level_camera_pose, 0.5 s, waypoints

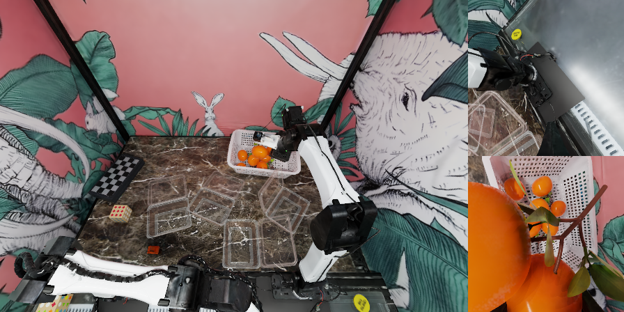R 177 555 489, -13 86 50, 33 -44 84, 53. L 73 628 5, 71 70 -11, -51 39 -77, 0. Camera 798, 1 77 64, 100 -1 0
R544639372487586550533456584053 L518657251571570489449539423000

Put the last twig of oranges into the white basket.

R562668399503591541507459591049
